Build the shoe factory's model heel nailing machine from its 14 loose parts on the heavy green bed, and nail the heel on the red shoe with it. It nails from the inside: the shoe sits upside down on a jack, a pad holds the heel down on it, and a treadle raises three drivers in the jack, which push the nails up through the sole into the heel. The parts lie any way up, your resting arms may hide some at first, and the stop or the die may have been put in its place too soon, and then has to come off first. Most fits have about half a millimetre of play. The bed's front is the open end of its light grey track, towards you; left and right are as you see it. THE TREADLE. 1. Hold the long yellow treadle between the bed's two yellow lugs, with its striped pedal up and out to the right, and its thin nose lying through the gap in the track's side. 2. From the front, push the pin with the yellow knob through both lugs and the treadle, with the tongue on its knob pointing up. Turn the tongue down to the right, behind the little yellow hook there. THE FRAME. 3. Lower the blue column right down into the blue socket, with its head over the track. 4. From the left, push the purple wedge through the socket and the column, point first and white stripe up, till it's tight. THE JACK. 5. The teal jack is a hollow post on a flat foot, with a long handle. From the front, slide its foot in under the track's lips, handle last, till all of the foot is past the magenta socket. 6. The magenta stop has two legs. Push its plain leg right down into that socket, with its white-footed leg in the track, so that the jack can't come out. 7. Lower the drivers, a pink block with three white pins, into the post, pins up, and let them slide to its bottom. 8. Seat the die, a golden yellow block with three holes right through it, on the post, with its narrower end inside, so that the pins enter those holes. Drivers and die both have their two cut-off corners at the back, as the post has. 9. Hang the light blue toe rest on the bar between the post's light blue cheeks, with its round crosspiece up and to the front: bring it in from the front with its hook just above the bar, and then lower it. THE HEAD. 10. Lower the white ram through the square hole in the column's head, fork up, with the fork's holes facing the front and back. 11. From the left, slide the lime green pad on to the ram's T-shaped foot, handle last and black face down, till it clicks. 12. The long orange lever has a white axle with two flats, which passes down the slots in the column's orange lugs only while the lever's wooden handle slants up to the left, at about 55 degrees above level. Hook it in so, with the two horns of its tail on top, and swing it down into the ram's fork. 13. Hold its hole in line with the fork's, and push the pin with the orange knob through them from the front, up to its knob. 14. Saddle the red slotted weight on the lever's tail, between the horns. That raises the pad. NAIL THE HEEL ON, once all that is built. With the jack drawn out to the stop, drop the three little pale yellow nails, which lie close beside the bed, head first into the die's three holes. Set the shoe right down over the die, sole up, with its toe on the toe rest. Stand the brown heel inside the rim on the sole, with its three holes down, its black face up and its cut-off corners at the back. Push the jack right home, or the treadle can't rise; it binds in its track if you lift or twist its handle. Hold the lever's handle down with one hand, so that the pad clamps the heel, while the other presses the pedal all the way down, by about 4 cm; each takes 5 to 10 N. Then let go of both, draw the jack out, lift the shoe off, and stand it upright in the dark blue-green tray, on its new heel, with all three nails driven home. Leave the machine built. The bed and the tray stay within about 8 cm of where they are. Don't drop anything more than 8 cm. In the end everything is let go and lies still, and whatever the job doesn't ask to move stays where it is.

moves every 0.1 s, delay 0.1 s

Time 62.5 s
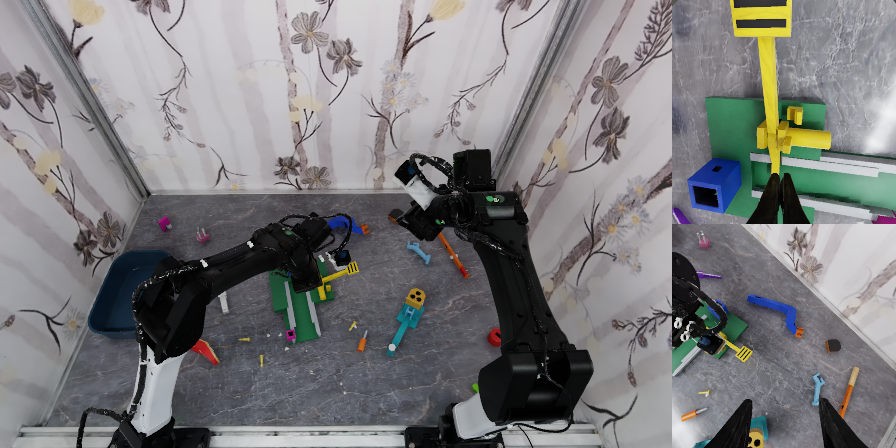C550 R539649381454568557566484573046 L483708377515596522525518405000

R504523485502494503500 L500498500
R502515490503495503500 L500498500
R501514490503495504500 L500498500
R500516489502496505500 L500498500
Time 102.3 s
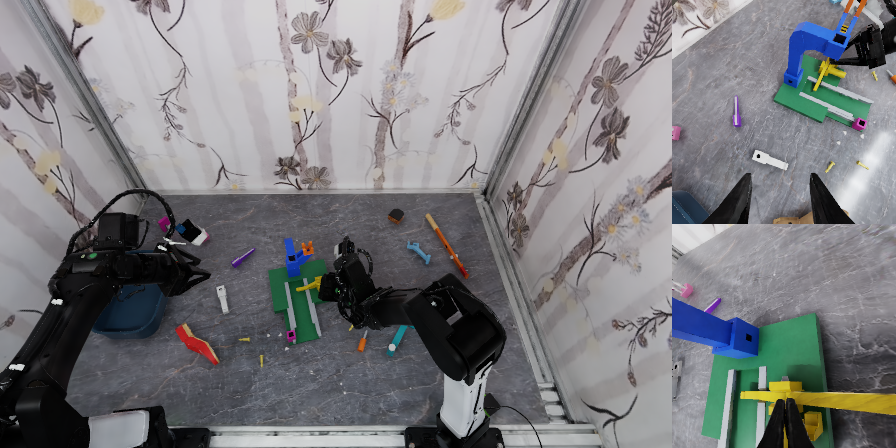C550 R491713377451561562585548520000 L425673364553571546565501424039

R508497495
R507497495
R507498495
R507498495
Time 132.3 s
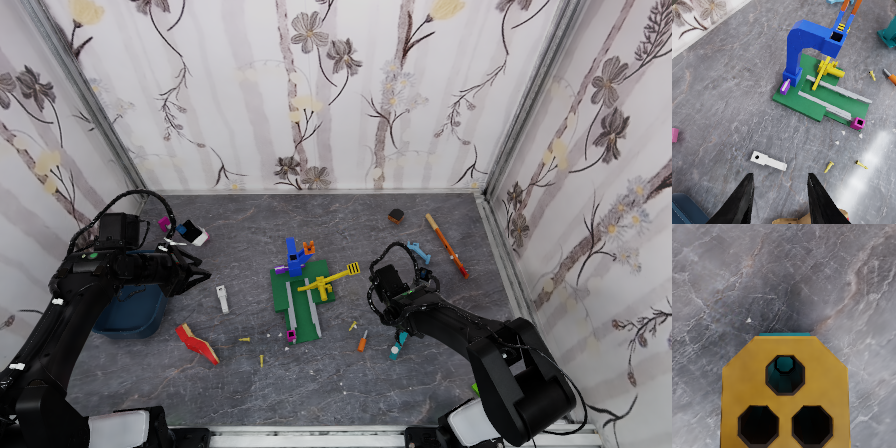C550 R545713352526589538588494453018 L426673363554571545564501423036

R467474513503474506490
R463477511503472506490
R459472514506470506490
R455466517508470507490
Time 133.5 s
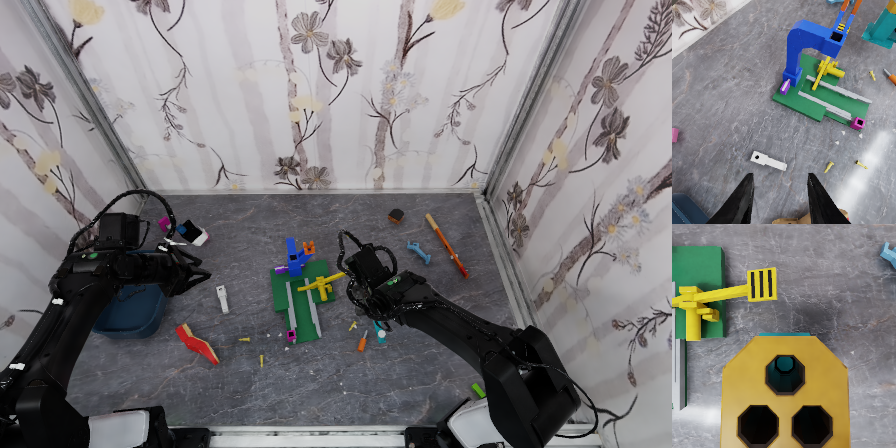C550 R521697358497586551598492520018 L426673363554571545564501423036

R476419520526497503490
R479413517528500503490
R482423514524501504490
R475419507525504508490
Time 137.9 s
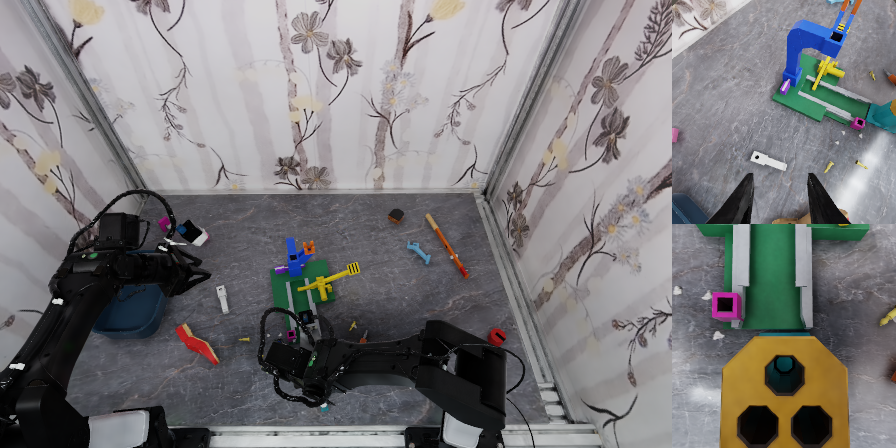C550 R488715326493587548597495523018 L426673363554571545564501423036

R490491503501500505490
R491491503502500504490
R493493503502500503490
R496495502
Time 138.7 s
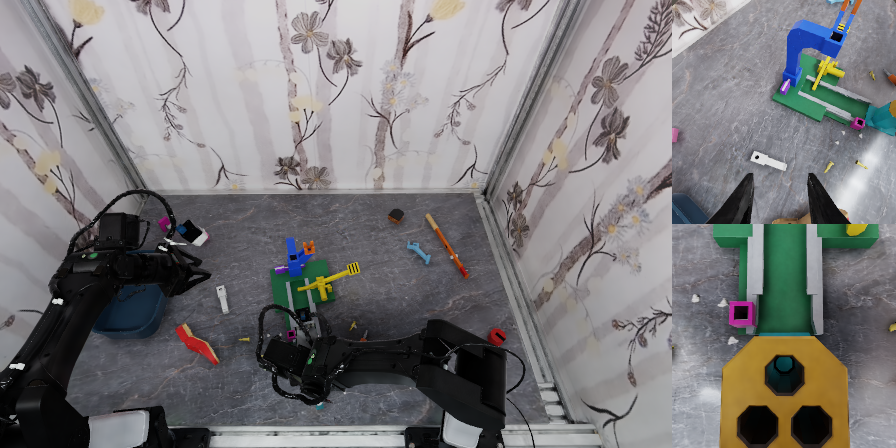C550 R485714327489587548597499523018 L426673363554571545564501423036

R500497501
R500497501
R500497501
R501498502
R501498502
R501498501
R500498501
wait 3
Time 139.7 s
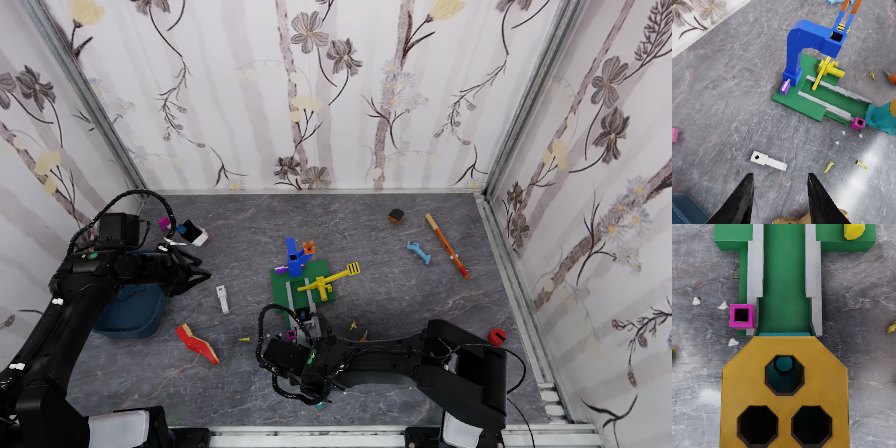C550 R485713327489587549597499523018 L426673363554571545564501423036

hold
R500500502
R499500505
R499500505
R498501506
R498502504
R498503503
R499503502
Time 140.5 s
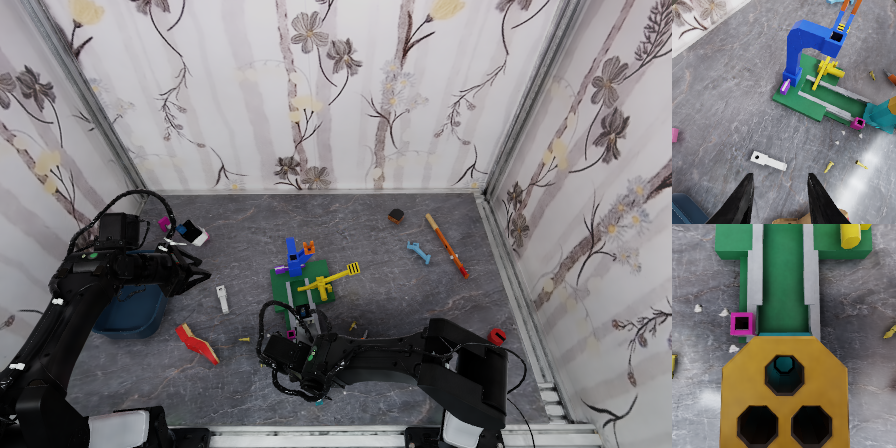C550 R485713328489586549597499522018 L426673363554571545564501423036

R499504502
R499504502
R499504502
R498505502
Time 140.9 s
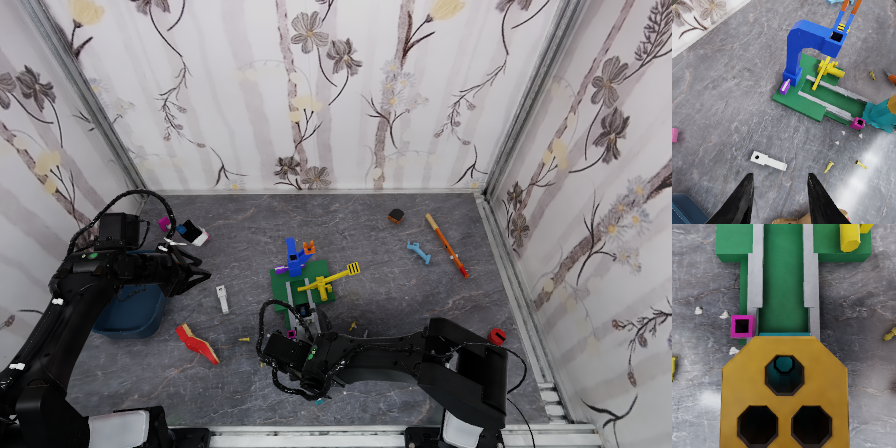C550 R485712329489586550597499523018 L426673363554571545564501423036

R499505501
R499506500
R499506500
R499507501
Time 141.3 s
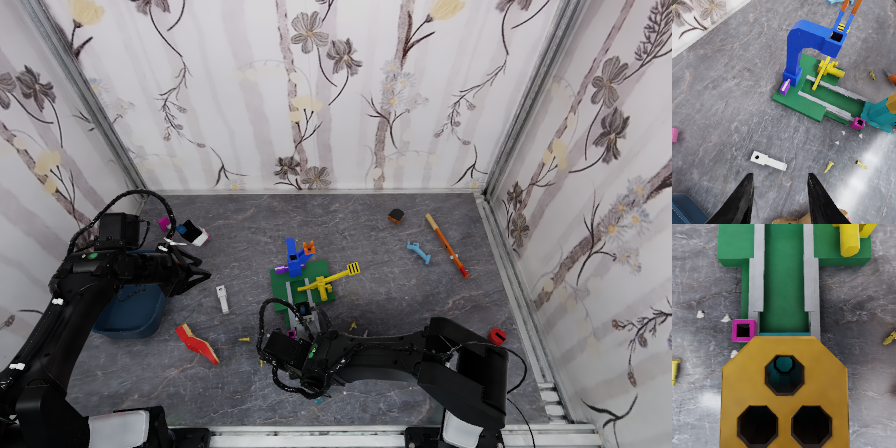C550 R485712330489586550597500523018 L426673363554571545564501423036

R499507501
R499506501
R499504501
R499504501
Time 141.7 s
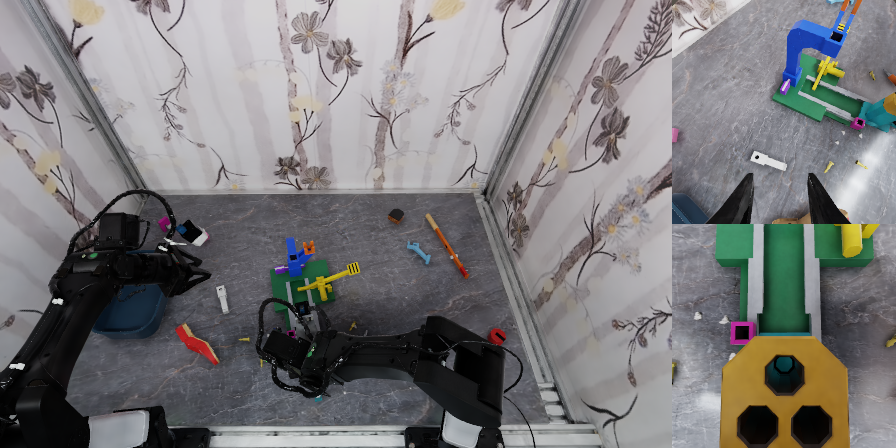C550 R484713331489586550597499523018 L426673363554571545564501423036

R500504500
R500504499
R500504498
R500504498
R500504498
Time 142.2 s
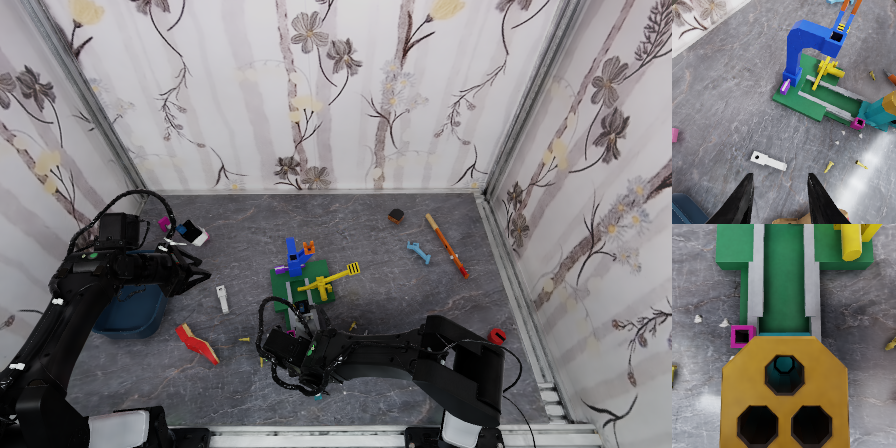C550 R484713331489586550597499523018 L426673363554571545564501423036

R500503498
R500502498
R500501498
hold
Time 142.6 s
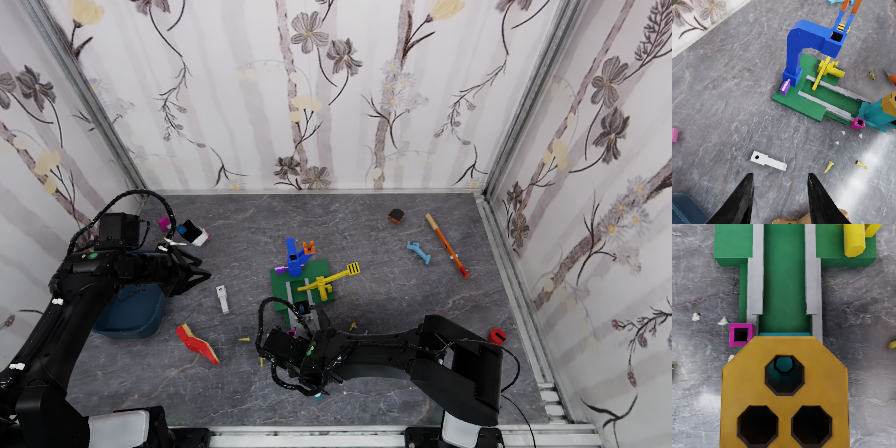C550 R484714331489586549597499523018 L426673363554571545564501423036

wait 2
R500501501
R500502503
R499503505
R499502507
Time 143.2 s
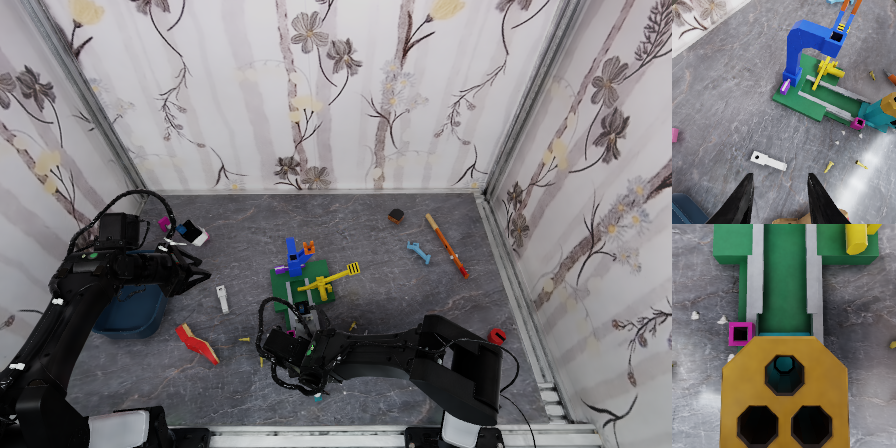C550 R484714331489587549597499523018 L426673363554571545564501423036

R498501508
R498501508
R498501507
R498501506
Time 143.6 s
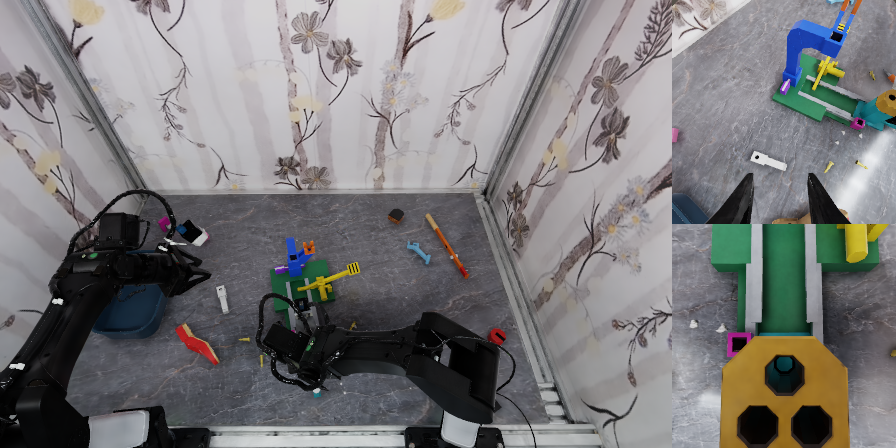C550 R484714333489587549597499522018 L426673363554571545564501423036

R499501505
R499501504
R499501503
R499501503
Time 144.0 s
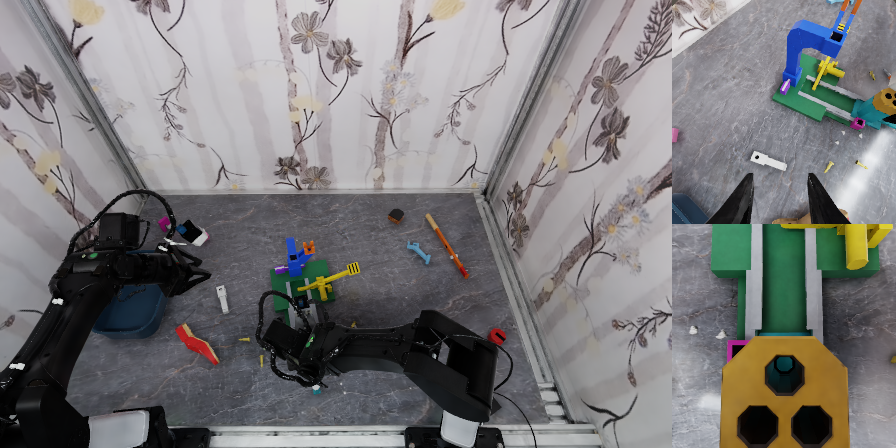C550 R483714335489587549597499523018 L426673363554571545564501423036

R499501504
R499501504
R499501505
R499501505
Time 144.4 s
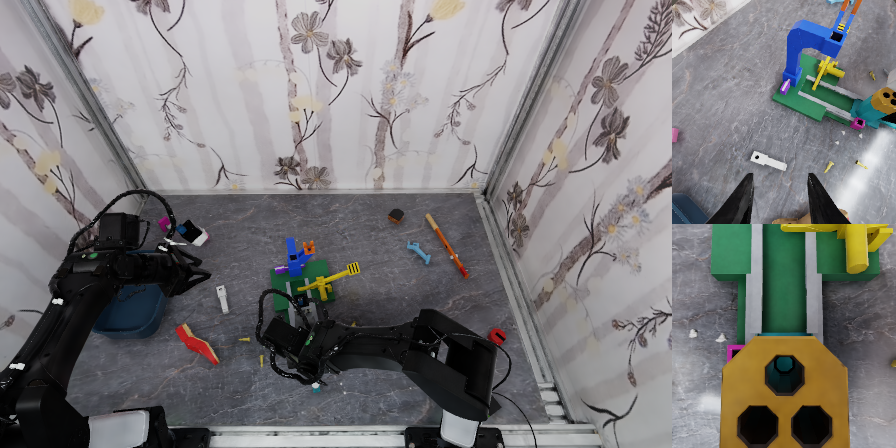C550 R483714336489587549597499523018 L426673363554571545564501423036

R498501507
R498501509
R498501508
R498501508
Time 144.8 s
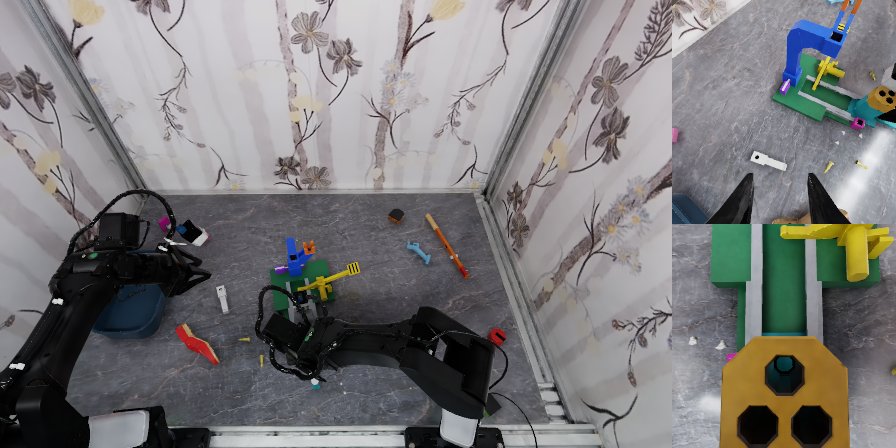C550 R483714338489587549597499522018 L426673363554571545564501423036

R498501508
R498501508
R498501508
R498501508
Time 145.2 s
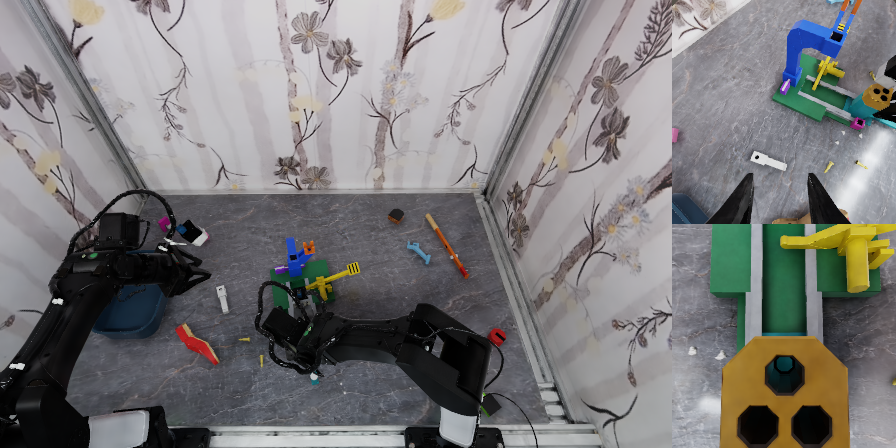C550 R482714340489587549597499522018 L426673363554571545564501423036

R498501508
R498501509
R498501509
R498501508
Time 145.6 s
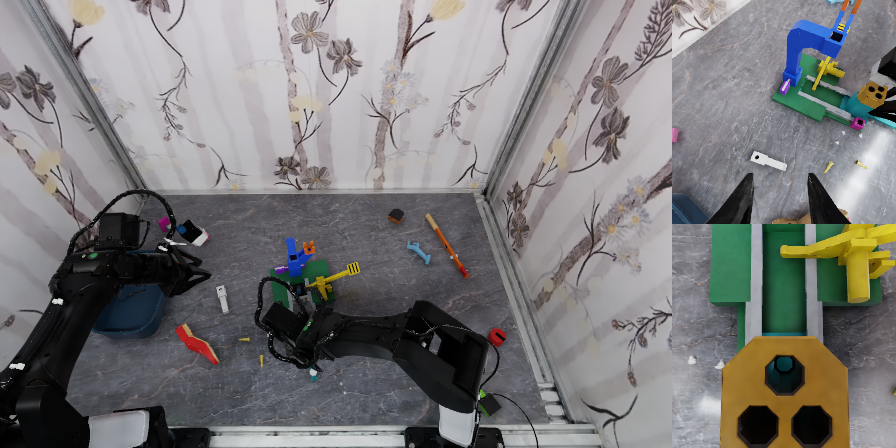C550 R482714342489587549597499522018 L426673363554571545564501423036

R498501508
R498501509
R498501508
R498501509
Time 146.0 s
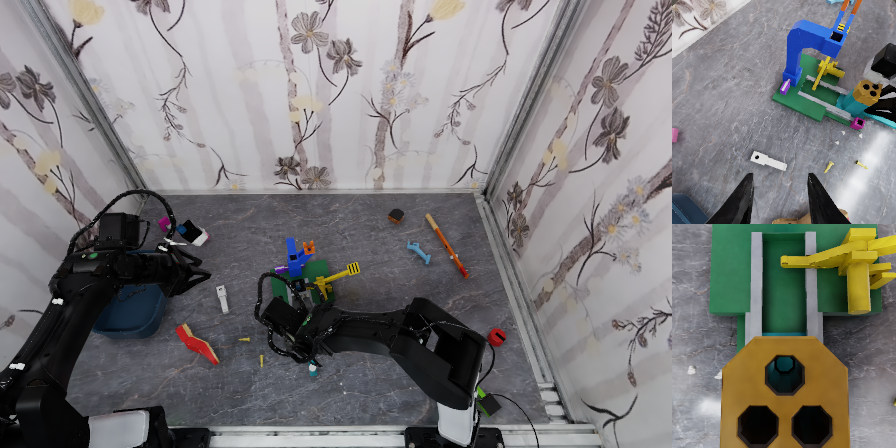C550 R481714345489587549597499523018 L426673363554571545564501423036

R498501509
R498501508
R498501508
R498501509
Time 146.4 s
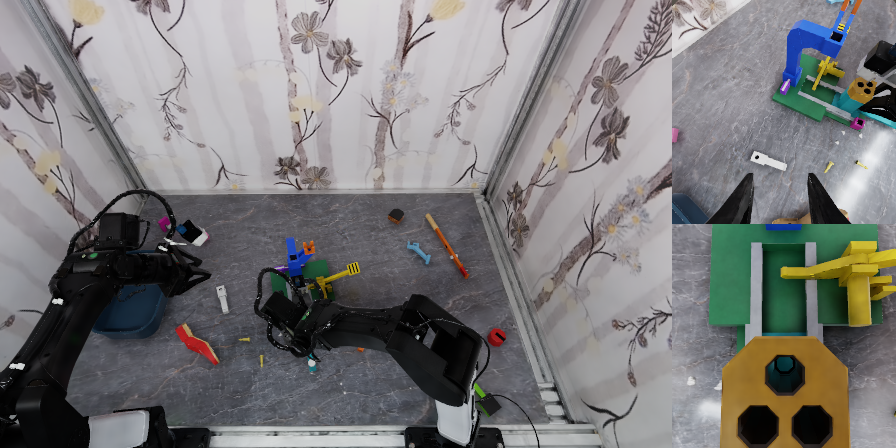C550 R481714347489587549597499523018 L426673363554571545564501423036

R498501508
R498501506
R499501503
hold
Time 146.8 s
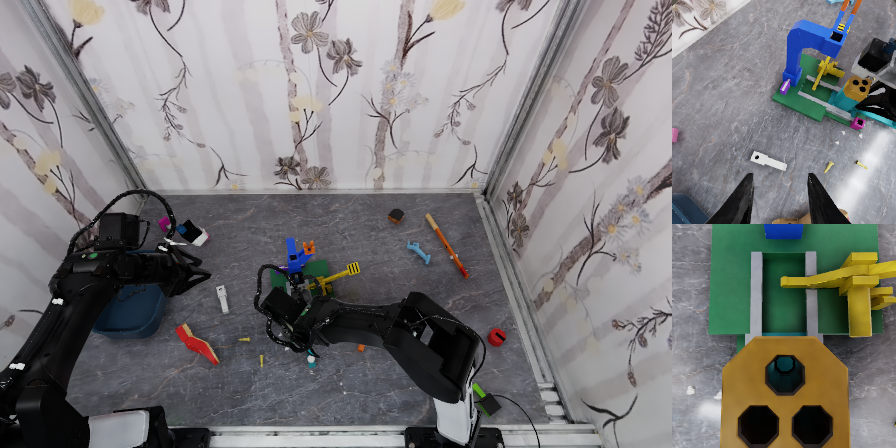C550 R480714350489587549597499523018 L426673363554571545564501423036

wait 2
R500501501501500500516
R500501500501500500516
R500501500500500500514
R503503498
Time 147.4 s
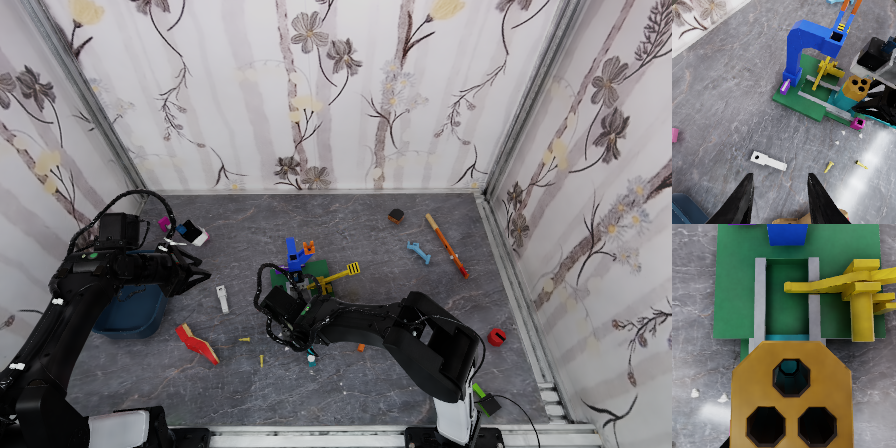C550 R479714350488586549597500523032 L426673363554571545564501423036

R503503498
R503503498
R504491494 L494500510497492502500
R505480490 L487501521493485503500
R508466487 L482501528491480504505
R511454486 L479498531491478505505
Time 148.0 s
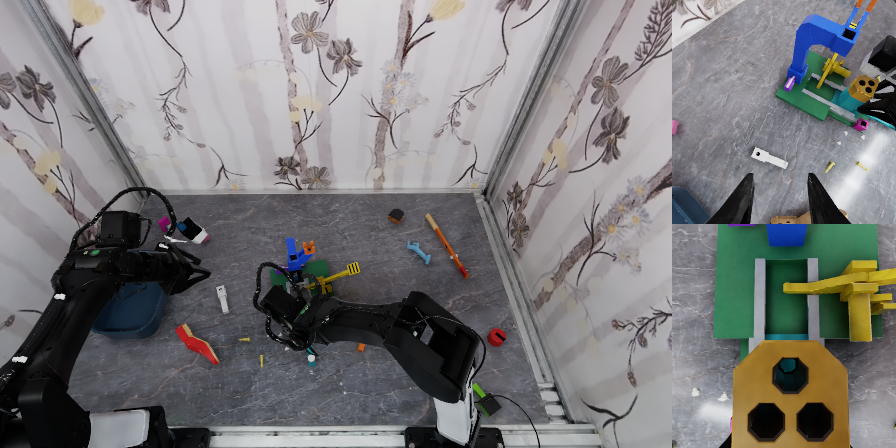C550 R480712350489586549597500523032 L424674366550574545569498427037

R511454485499500499500 L482497525493481505500
R519458489497498498500 L483497522494481505500
R528464492495496497500 L483498520494481505500
R534466494493494496500 L483498521494481505500
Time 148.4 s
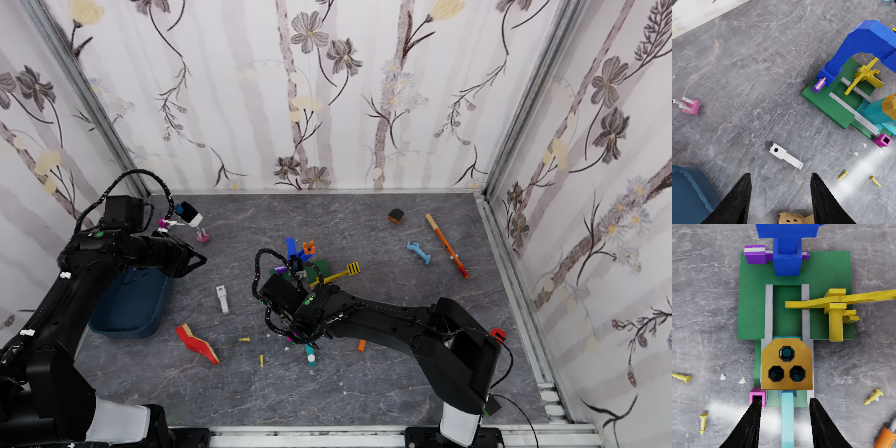C550 R481698349486585551597501524032 L419675374540578548581495441040

R526475494493495497500 L487498515495485504500
R526477495493492498500 L487498515496485504500
R530481495491489498500 L486498516496484505500
R536479496490487499500 L484498520496482505500
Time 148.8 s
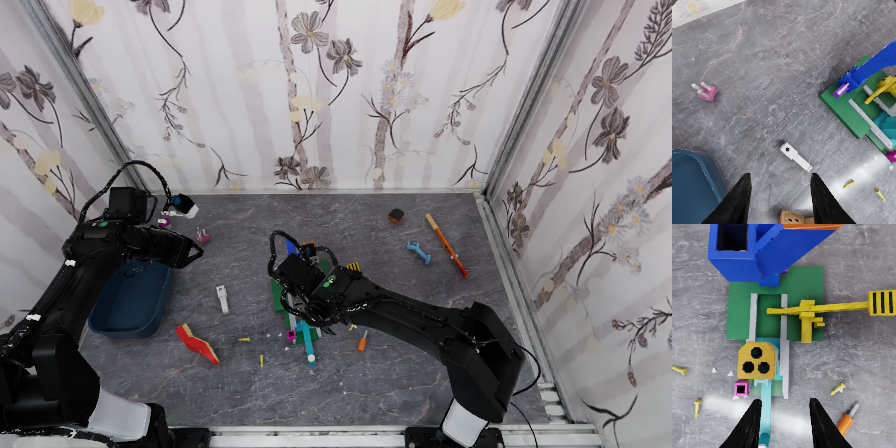C550 R489689351486587548596501526032 L415675379531582548588494454040

R528482495492489500500 L487497516497486504500
R526482494494486501500 L486498515497485504506
R527485493494484502500 L485498516497484505506
R534484497493482503500 L483497520497481505500
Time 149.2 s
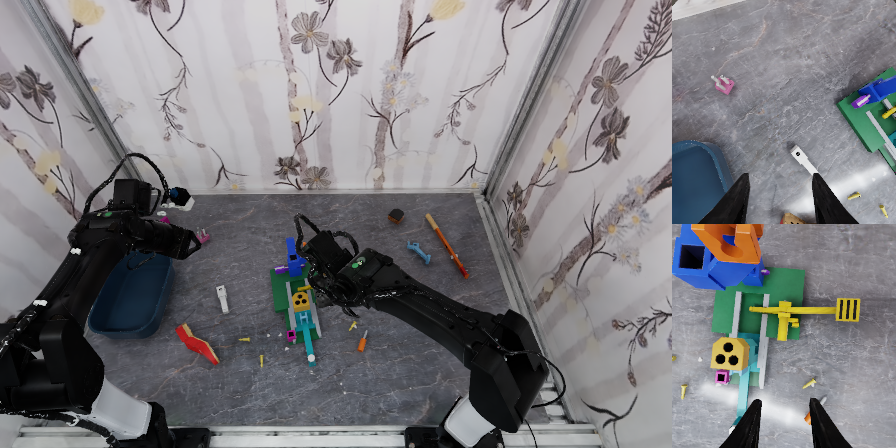C550 R499683355483589543594502533032 L411676384522585548594495466044

R527488494494486502500 L486497515498485505500
R525491491496483503506 L486498515499484505500
R524492490497480505506 L484498516499483505500
R532489494499479507500 L483498521499481505500
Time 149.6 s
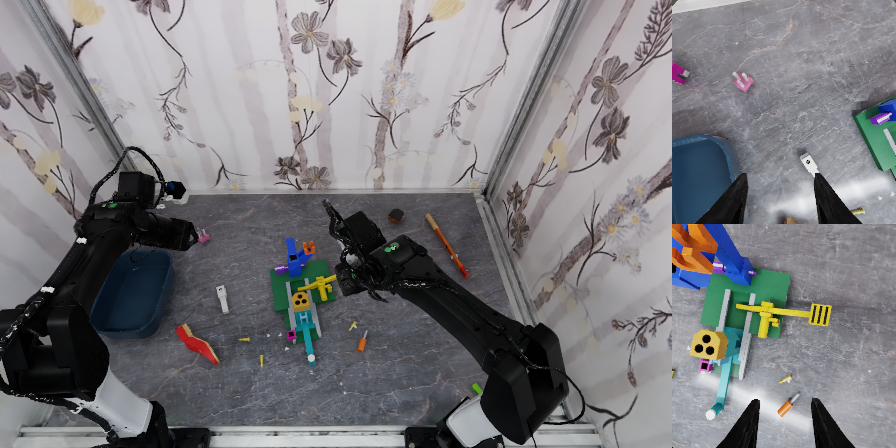C550 R510678359477589540591504542036 L408677388513586548598497480046

R524494491498483505500 L486497516500485504500
R520497488500480505500 L485497516500484505500
R520499487501478506500 L483497518500481505500
R525499489502479507500 L483496521501481506500
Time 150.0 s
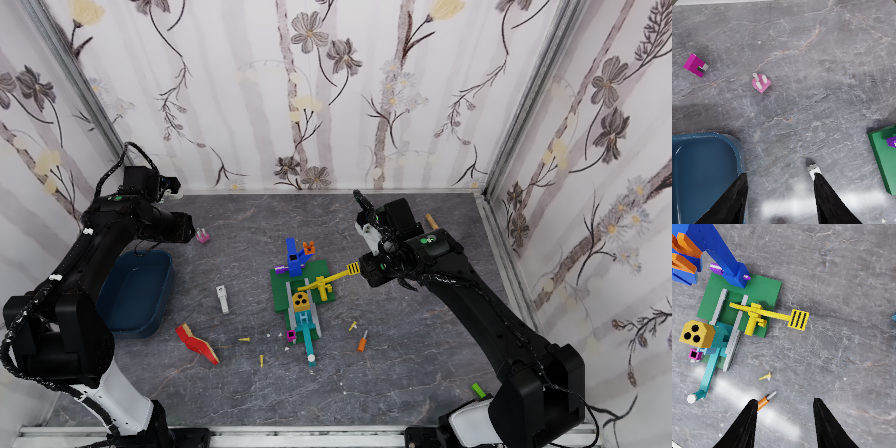C550 R522674362469586541585506553038 L404678393504587548600498494046

R528495491507479508500 L480499523501478506505
R525495490510476508500 L478500523501476506505
R515497489509478508500 L480498520502479506500
R516498492513479508500 L479499521503477506500
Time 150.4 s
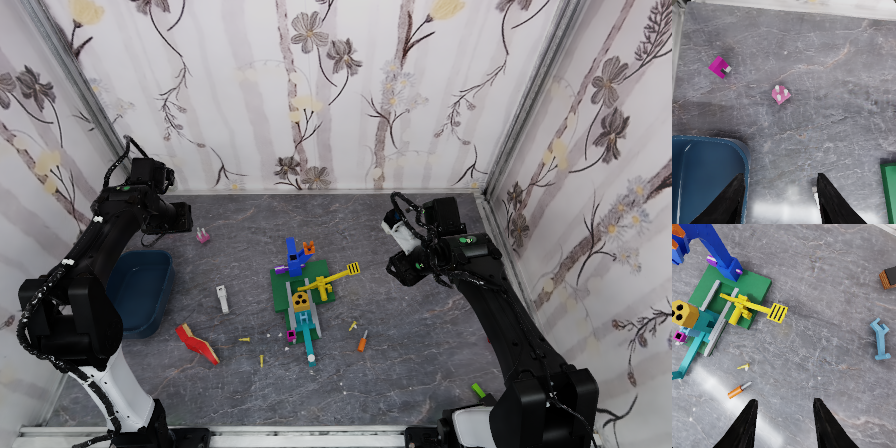C550 R536673364461582543578504562038 L399679400493588548599501512050

R517500494516478508500 L478499522504475507500
R511500493514482508500 L481497519504480507500
R500497494510485507500 L479499520505478507500
R485495492506487506500 L476500522506475508500
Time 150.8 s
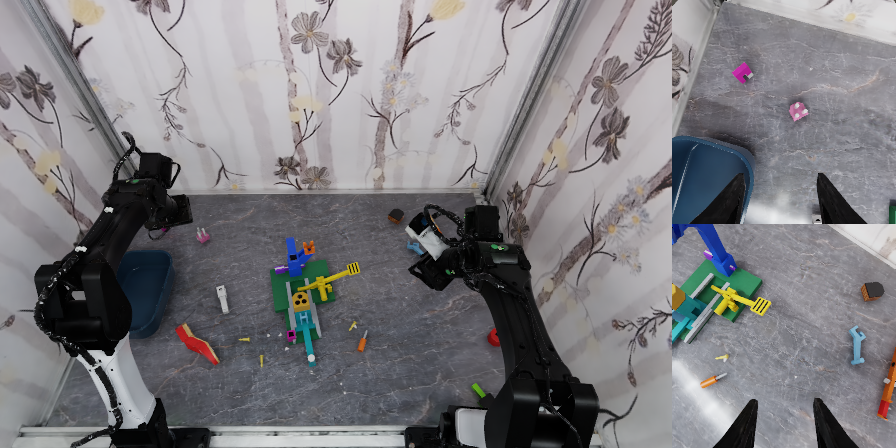C550 R547674365455575548571498570038 L395682406482587546595504530050

R483496491503490506500 L473501528508472509500
R486498491501493506500 L472504530509470509500
R487498491500494506500 L471507528511470509500
R487499490500495506500 L470506529513470510500
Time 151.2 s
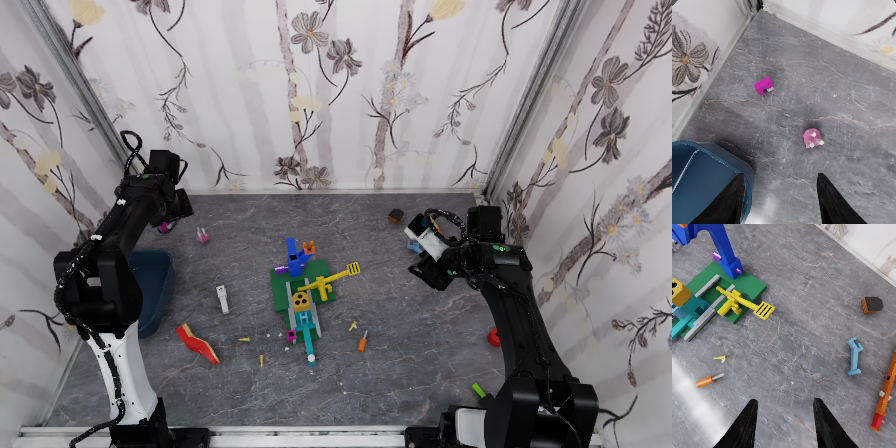C550 R546673365451573548566495575038 L389686414467584544585506552050

R489500491499496506500 L469509528514471510500
R491500493499497504500 L468511529515471511500
R495500497499498503500 L474506522512477510500
R497501498 L475507518511481509500
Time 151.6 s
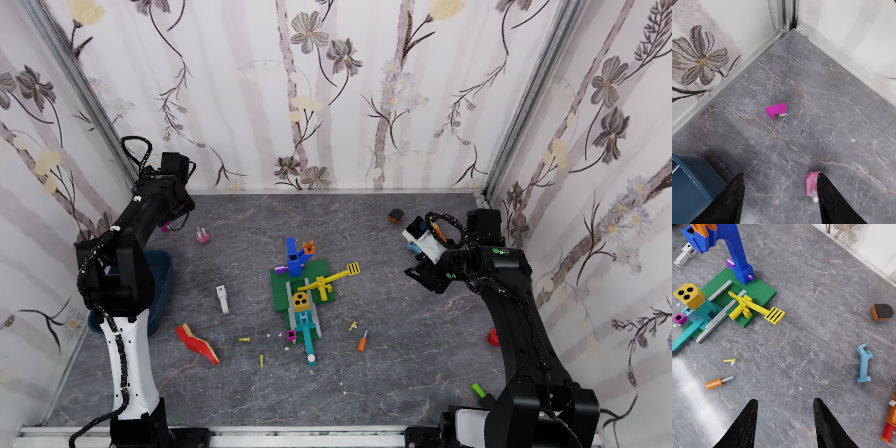C550 R543673363447571547564497577038 L382694422453578540570505571050

R499501499 L476505514509485508500
R501502499 L478505514509488508500
R501502499 L479506513507490507500
R501502499 L480505509506491507500
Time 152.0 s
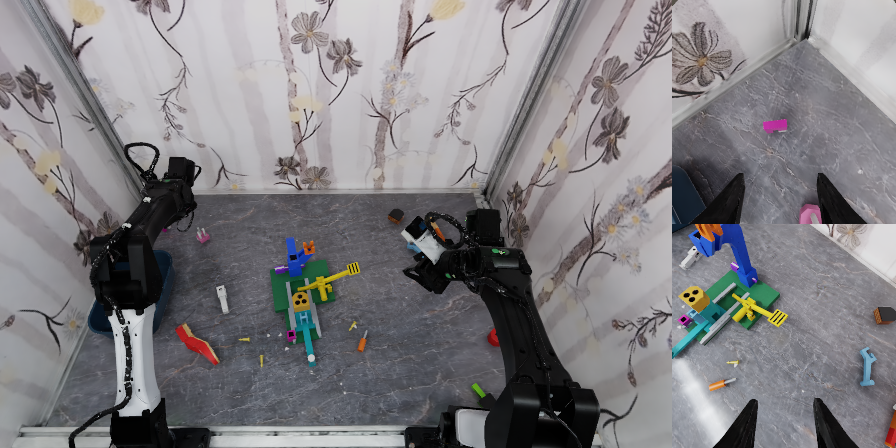C550 R543672363445570546563498577038 L379700426446575539562503578050

R501502499 L481502507505493506500
R501502499 L483499506504494506500
R501502499 L485499505504495506500
R501502499 L486501504503495506500
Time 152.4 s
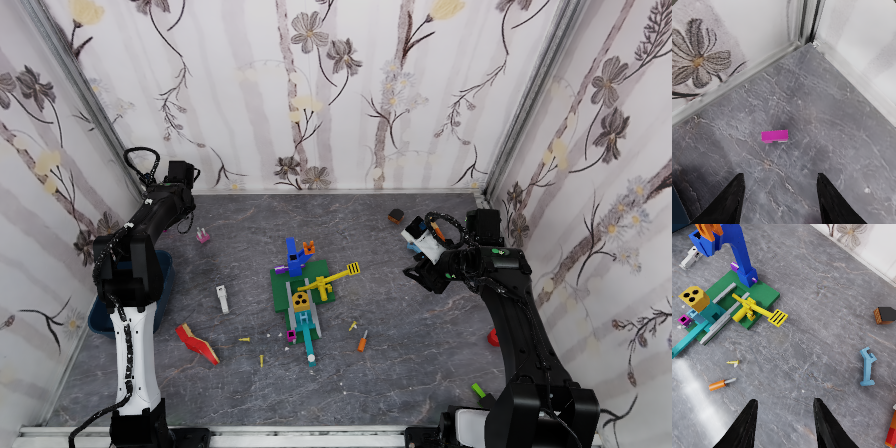C550 R543672363445570546563498577038 L376703428445573540560502580050

L486501504502495506500
L486503502501496506500
L487502502501496506500
L488497501502496506500
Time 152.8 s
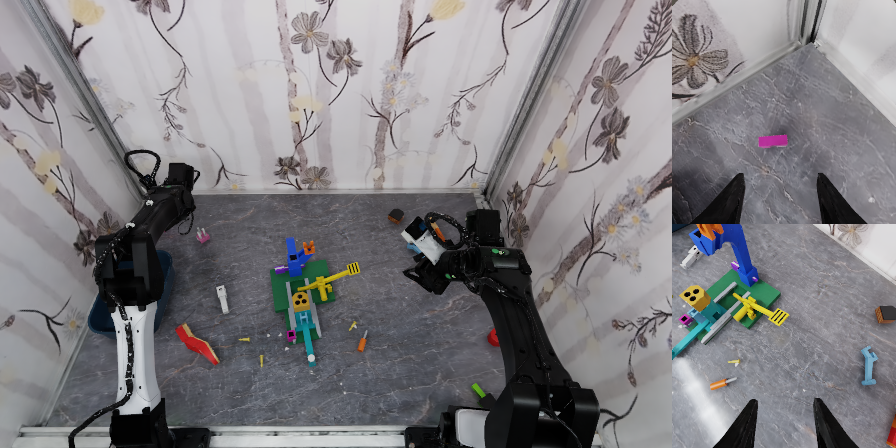C550 R543673363445570546563499577038 L375706429444573540559501581050

L489495500501496506500
L490496499501496506500
L490496499500496505500
L490496499500496505500
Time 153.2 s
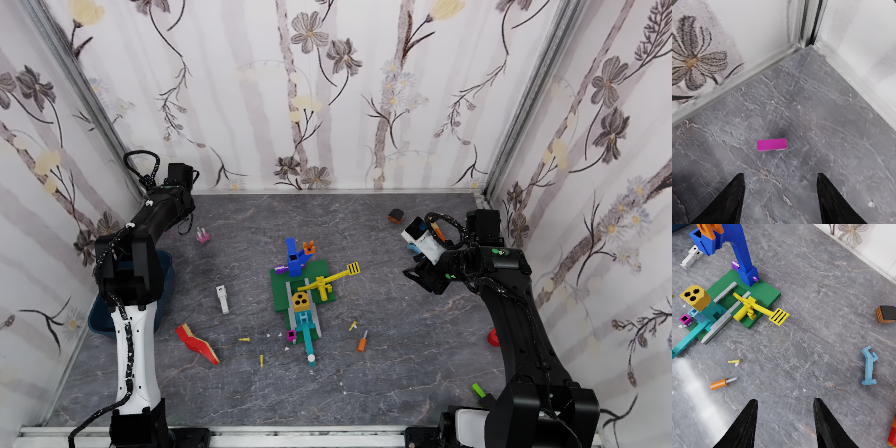C550 R543673362445570546563499577038 L374706430444572541559500581050

L491497499500497505500
L493496498500497504500
L496496499500498503500
L499497500
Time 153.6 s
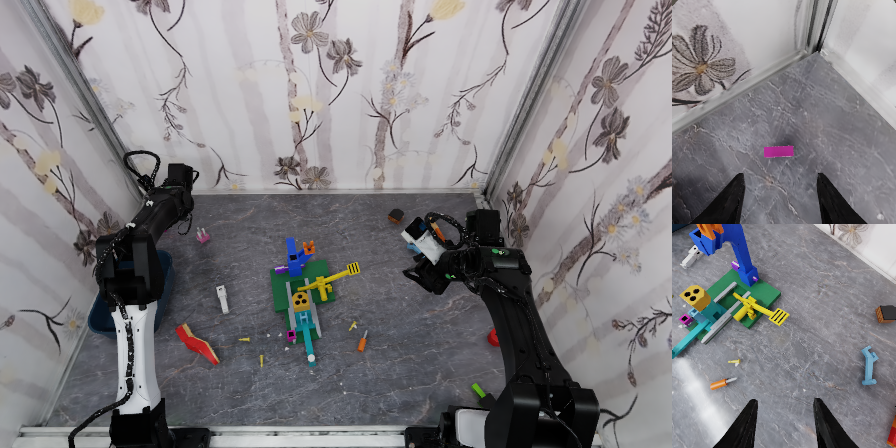C550 R543673362445570546563499577038 L372705430440570539556503583050

hold
hold
L502502499
L502502499
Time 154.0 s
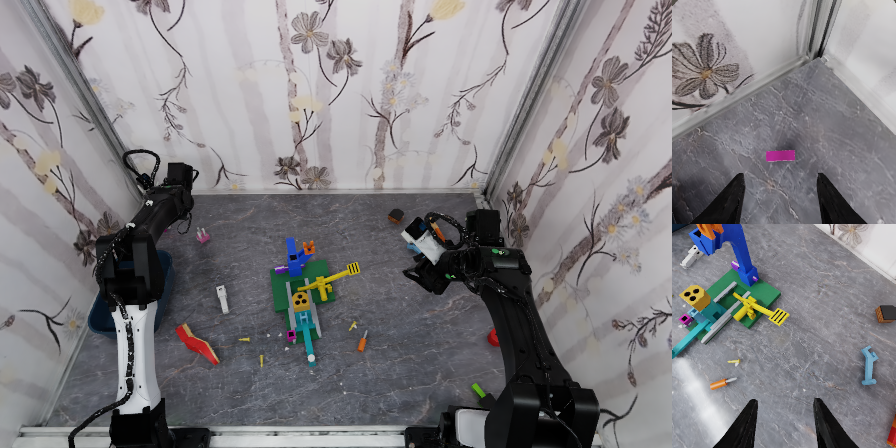C550 R543673362445570546563499577038 L371704430439569539556503583050

L502502499
L502502499
L502501500
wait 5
L497508502500498499500
L494516504499496498500
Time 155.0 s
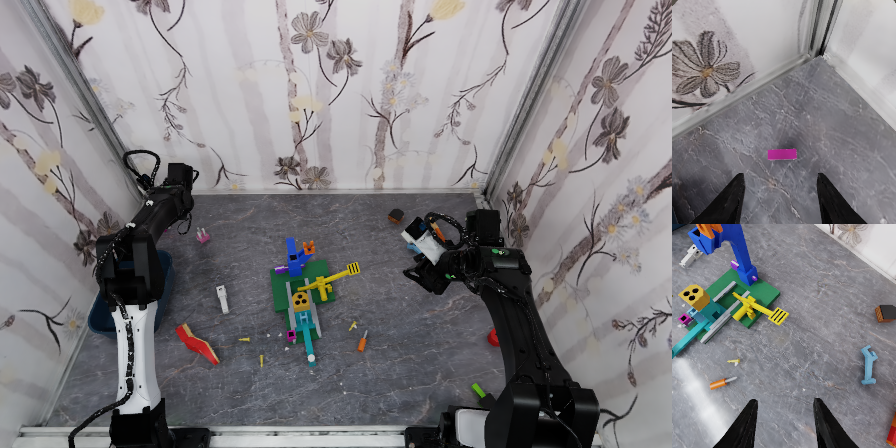C550 R543673363446570546563499577038 L371705430439569538555503583050

L495516503499497498500
L493518501498497499500
L491515500
L490512503
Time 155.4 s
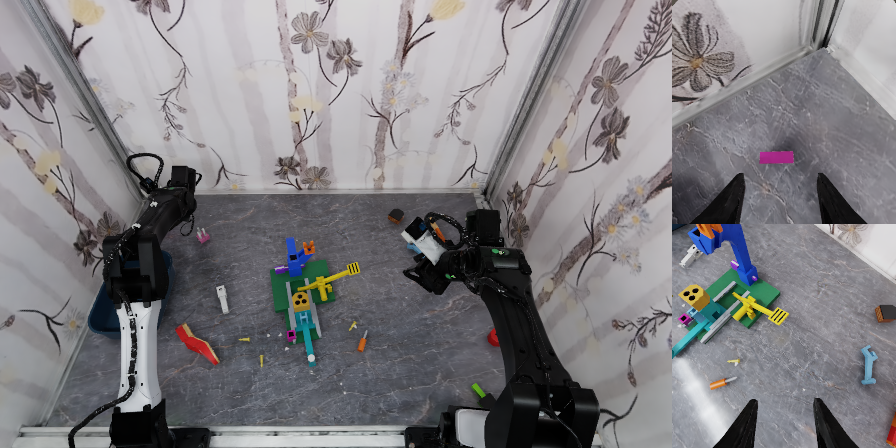C550 R543673363446570546563499577038 L371710431439570536554504584050

L489511503
L491505502
L493503503
L493502505
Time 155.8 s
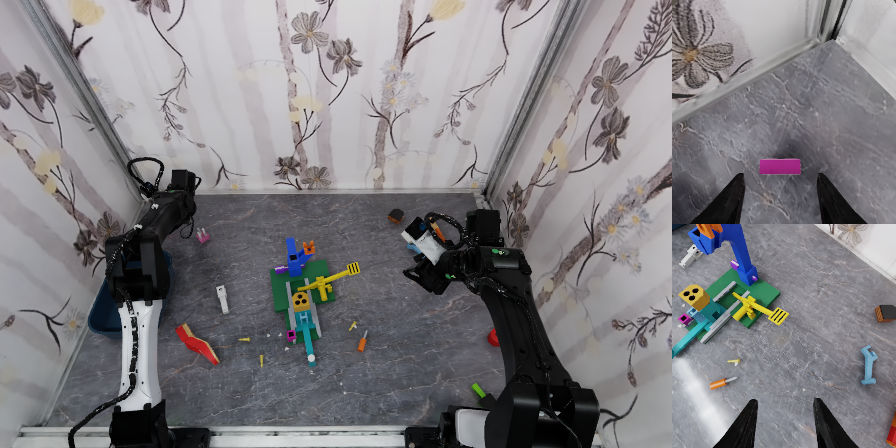C550 R543673363446570546563499577038 L369714431438571534553505585050

L493504506
L493505505
L493503504
L494501504
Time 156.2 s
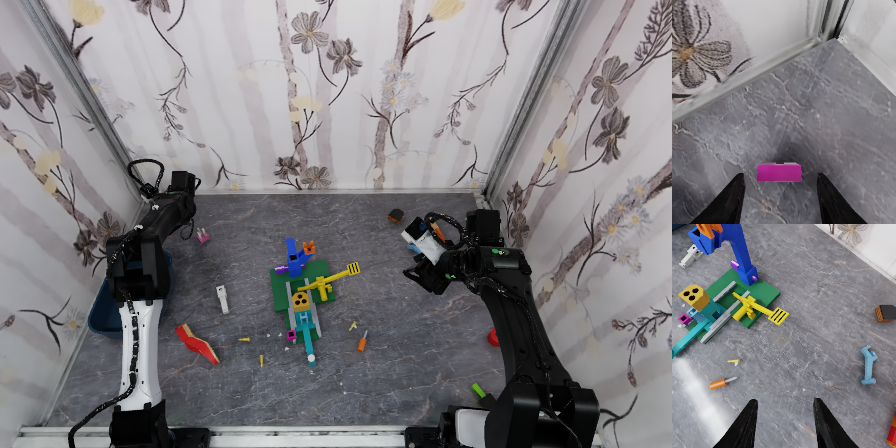C550 R543673363446570546563499577038 L368716431438571534552505585050

L494500505
L495501505
L495500504
L496499503
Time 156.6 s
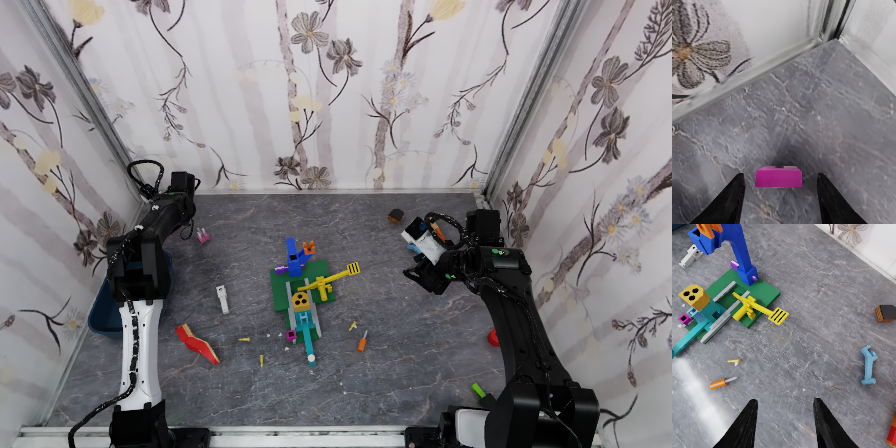C550 R543673363446570546563499577038 L368717432438571534552505585050

L496498503
L496498503
L496498503
L496498502
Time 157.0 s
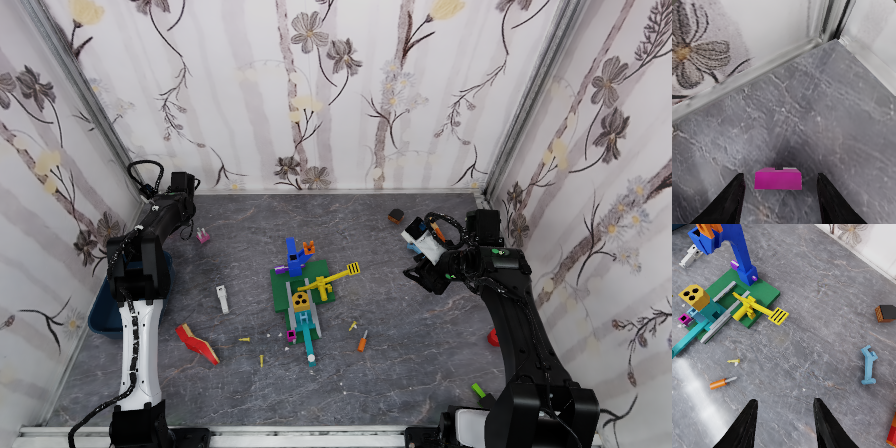C550 R543673362446570546563499577038 L368717432438571534552504585050

L498499502
hold
hold
hold
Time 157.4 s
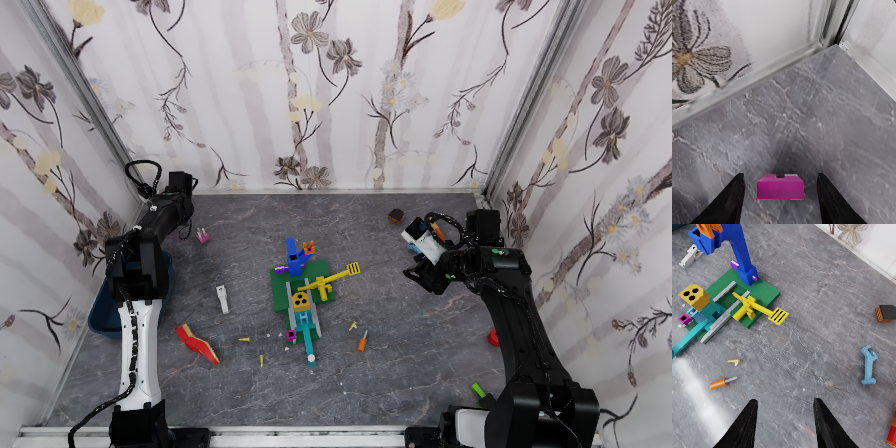C550 R543673362446570546563499577038 L366717433438570535552504585050

hold
hold
L501500500500500499460
L501500500500500499460
